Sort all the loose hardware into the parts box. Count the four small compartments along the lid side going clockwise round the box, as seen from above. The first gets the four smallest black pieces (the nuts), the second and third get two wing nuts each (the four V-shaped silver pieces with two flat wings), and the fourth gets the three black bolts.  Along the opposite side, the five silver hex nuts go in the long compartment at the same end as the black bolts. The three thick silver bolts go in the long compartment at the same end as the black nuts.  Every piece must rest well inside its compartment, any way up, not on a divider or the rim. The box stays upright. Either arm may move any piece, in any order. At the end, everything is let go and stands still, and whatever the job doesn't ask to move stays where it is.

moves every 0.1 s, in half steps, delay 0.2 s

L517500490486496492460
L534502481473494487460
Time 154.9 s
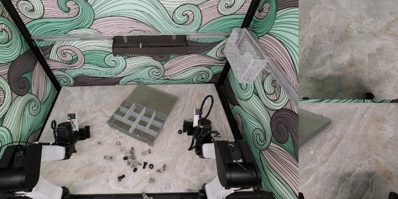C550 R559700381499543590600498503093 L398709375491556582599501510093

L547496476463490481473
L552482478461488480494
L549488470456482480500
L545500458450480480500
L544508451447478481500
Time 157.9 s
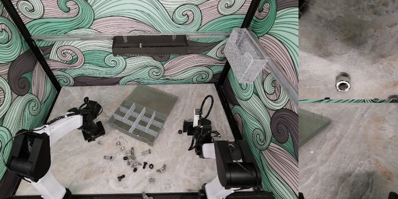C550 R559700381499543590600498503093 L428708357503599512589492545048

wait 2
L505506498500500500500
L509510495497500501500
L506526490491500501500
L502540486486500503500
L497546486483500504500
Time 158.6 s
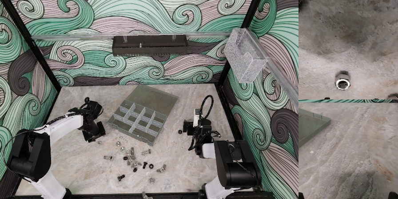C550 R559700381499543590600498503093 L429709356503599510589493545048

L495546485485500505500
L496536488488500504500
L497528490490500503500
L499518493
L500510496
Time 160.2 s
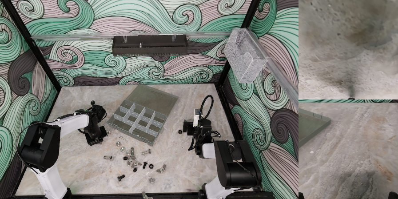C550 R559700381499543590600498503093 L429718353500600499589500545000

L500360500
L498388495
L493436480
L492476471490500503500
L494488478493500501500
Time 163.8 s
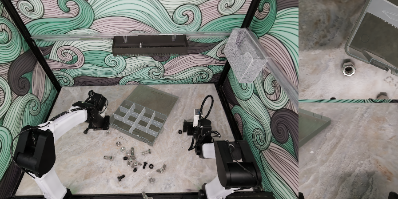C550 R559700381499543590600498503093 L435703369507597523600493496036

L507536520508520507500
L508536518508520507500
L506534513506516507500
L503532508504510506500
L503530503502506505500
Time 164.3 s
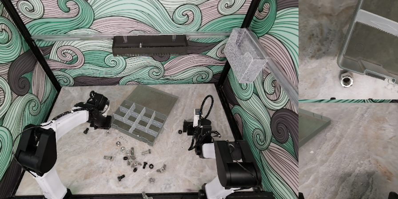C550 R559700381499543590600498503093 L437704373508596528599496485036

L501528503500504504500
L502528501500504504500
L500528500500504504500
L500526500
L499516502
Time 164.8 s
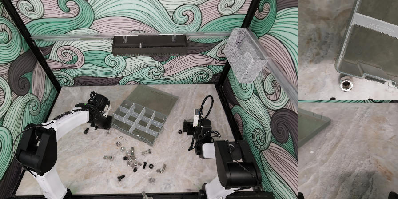C550 R559700381499543590600498503093 L437706374508595529598497482036

L500504504
hold
hold
hold
hold
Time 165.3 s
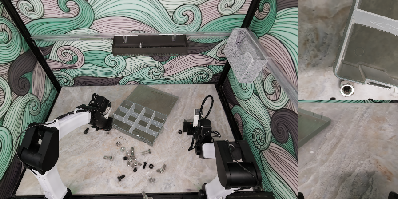C550 R559700381499543590600498503093 L437708374507595529598498481036

L499518493493494501500
L496538488488488504500
L493552484483488506500
L492558482481490505500
L493544486485492505500
L494532487488494504500
L495516491493496501500
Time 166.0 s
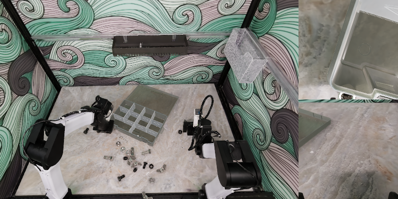C550 R559700381499543590600498503093 L437716372504597522599500484036

L496508494496496500500
L496504494
L496504494
L496502494
L498502495
L498502495496496500464
L498502495496498500464
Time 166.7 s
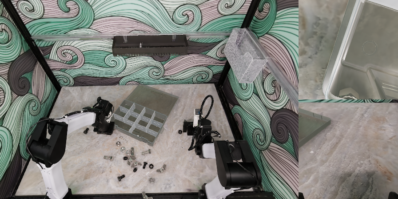C550 R559700381499543590600498503093 L436718371503598519599500485036

L497502497497498501479
L497502497497498501479
L497468492497500501479
L495432485
L497392490
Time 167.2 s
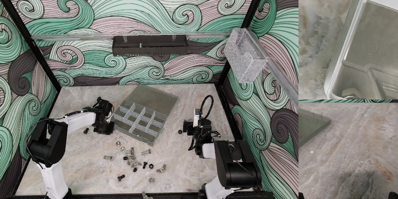C550 R559700381499543590600498503093 L436718371503598519599500486022

L503354503505500498490
L504372510510500496490
L503414503508500497490
L497460490
L499478491
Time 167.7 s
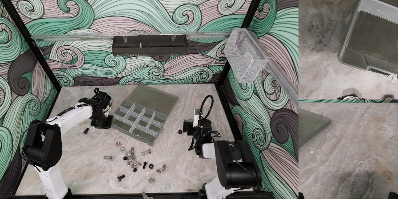C550 R559700381499543590600498503093 L436703371502598518599500486022

L502476501505500498490
L504474506508500497490
L505474509508502497490
L505476509508502497490
L505480509508502497490
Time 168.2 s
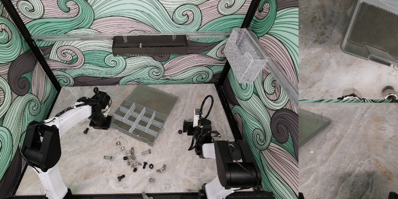C550 R559700381499543590600498503093 L435702369501599515599501487022

L504486506
L503494503
L503500503
L503502503
L503502503
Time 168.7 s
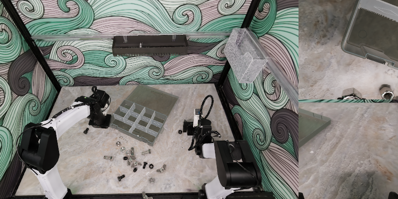C550 R559700381499543590600498503093 L435699369502598518599500487022

L503502503
hold
hold
hold
hold
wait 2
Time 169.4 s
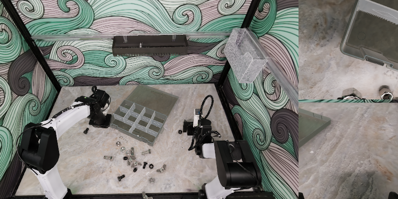C550 R559700381499543590600498503093 L436699370503598518599500486022

L527498498498504504490
L555494498500510506490
L575492500501514509490
L574502500499514513490
L562512495496510516490
L556516495493508517490
L560512496495508517490
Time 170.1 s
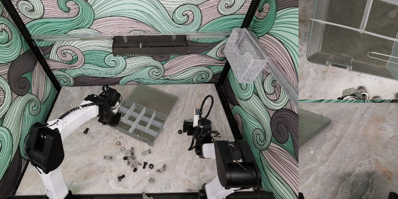C550 R559700381499543590600498503093 L450695371505597523597501474022

L562510497495508517490
L560512496495508517490
L556512495496508520490
L548518494496508520490
L542524493494506519490
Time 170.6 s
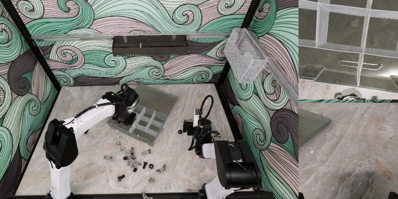C550 R559700381499543590600498503093 L468693372504597524593506463022

L528536494494504519490
L519546495494502519490
L500564494491500522490
L490576494487498523490
L480582496485496522490
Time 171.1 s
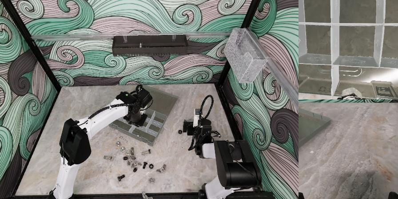C550 R559700381499543590600498503093 L479694371501597525589511456022

L477578497485494520490
L477568497488494519490
L477558497491496518490
L479544498492496514490
L479540498492496514490
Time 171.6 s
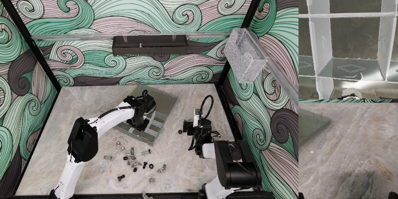C550 R559700381499543590600498503093 L479704370494598518588514454022

L479540498492496514490
L479546498492496514490
L479546498491496516490
L479546498492496514490
L479544498492496514490
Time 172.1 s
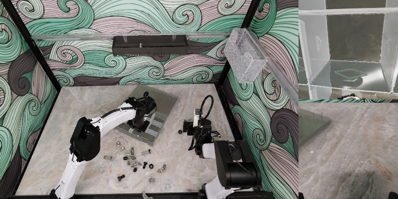C550 R559700381499543590600498503093 L479708370492598516587515454022

L479536498495496513490
L481532499495496513490
L481530499495496513490
L481528499495496513490
L479528498495496513490
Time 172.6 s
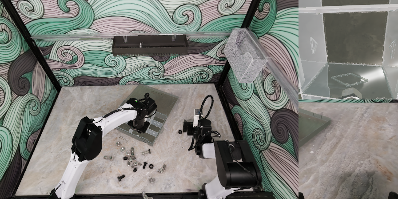C550 R559700381499543590600498503093 L479710370491598515587515454022

L480526496495496511490
L480522496495496511514
L484514496497496507507
L488506497498496506505
L494502498
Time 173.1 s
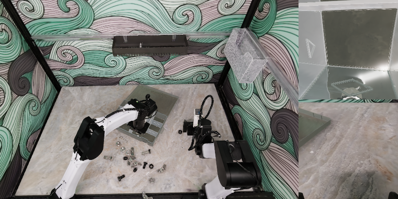C550 R559700381499543590600498503093 L478713370487598514587518454027

hold
hold
hold
hold
hold
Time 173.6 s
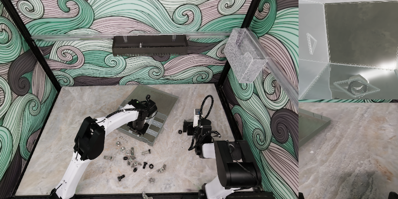C550 R559700381499543590600498503093 L477713370485598513587519455029

L505458504507500492500
L506418507515500484500
L513386501514512482500
L520358493512522481500
L529382464507532483508
L536424439499538487508
L539470410492542493505
L542496401487546495500
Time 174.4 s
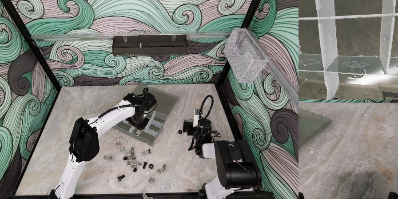C550 R559700381499543590600498503093 L479699370492598520585517450034

L543506405490544494500
L543500414492544488500
L546494419495542485500
L551490421497542481500
L551492421497542481500
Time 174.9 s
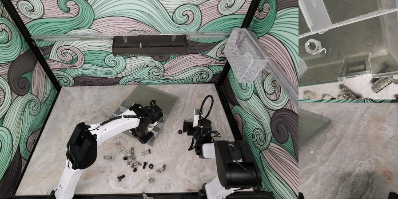C550 R559700381499543590600498503093 L485703352493599511569513429036

L550496419497544481500
L538490444499532482500
L537488450499530482500
L536486454499526482500
L533488451499526482500
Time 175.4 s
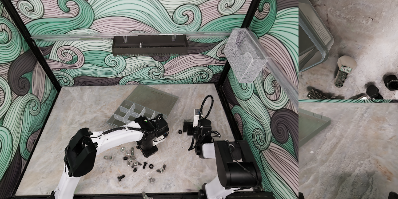C550 R559700381499543590600498503093 L492707339498600508552508415036

L528484457500522485500
L526482463498520484500
L525480469500518485500
L521480470500518485500
L519480469499516487500
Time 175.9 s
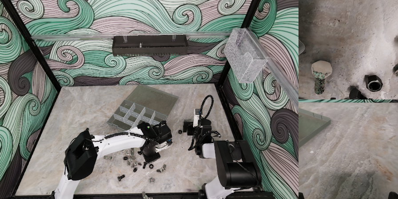C550 R559700381499543590600498503093 L496709333501600507542506409036

L519480469499516487500
L519478473499514487500
L518480473499514487500
L518480473499514487500
L513480477499512487500
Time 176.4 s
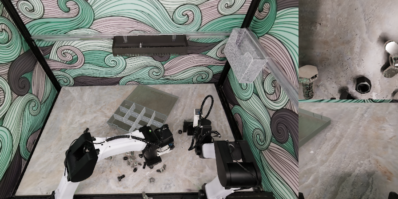C550 R559700381499543590600498503093 L498710330502600506536505407036

L512478481499510487500
L510476487499508487500
L512474487499506487500
L512472487499506487500
L509474489499506487500
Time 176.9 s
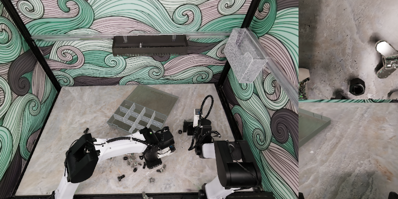C550 R559700381499543590600498503093 L498711328503600505534504406036

L508476490500506489500
L507486492500504494500
L506498496
L501506498
L500506500
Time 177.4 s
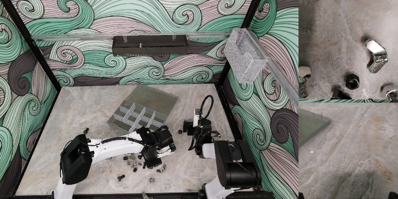C550 R559700381499543590600498503093 L500707327509599505532502405036

L497506501
L497506501
L497506501
L497506501
L497506501
L497504501
L497504501
L497504501
L494514500498504504500
L490522498498510506500
L488536497496512509500
L488546497495514511500
L491554496495510513500
L489558495494506515500
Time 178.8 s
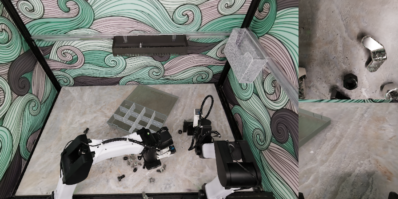C550 R559700381499543590600498503093 L499709326507600504527502404036

L491548496495502513500
L490538498495502511500
L494524500497502507500
L496514500
L497510501
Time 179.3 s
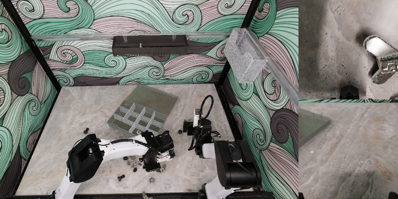C550 R559700381499543590600498503093 L497717325500600501525500403036

L499508502
L499508502
L499508502
L499508502499500502464
L501502503500500500464
L501498503500500500481
L502498501500500500481
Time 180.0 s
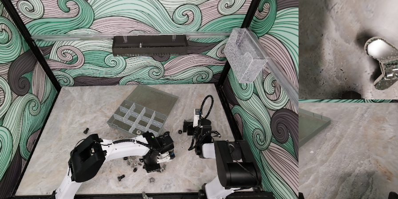C550 R559700381499543590600498503093 L497719325499600500524500403020

L502462501501500498481
L502426501
L499390502
L496364498
L490392494
L480426490
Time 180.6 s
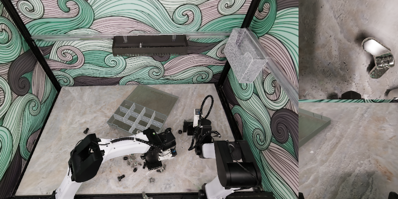C550 R559700381499543590600498503093 L499711326499600500524500403020

L477458488
L480470490
L489470495
L493470497
L494472498
